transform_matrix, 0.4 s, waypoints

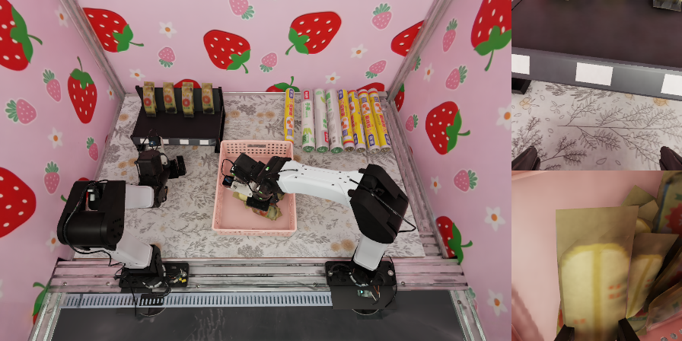R 218 -4 77, 24 13 -96, 93 -32 19, 32. L 378 318 61, 85 9 -52, 11 -99 1, 94. Camera -167 -3 889, 51 1 -86, -1 -100 -1
right matrix: 0.279 0.930 0.240 0.218 0.939 -0.316 0.131 -0.004 0.198 0.189 -0.962 0.077; gripper: 0.032
left matrix: 0.514 0.111 0.851 0.378 0.065 -0.994 0.090 0.318 0.855 0.010 -0.518 0.061; gripper: 0.094

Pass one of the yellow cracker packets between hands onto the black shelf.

right matrix: 0.280 0.928 0.244 0.219 0.939 -0.318 0.134 -0.003 0.202 0.191 -0.961 0.095; gripper: 0.030
left matrix: 0.507 0.069 0.859 0.376 0.069 -0.997 0.039 0.313 0.859 0.040 -0.510 0.069
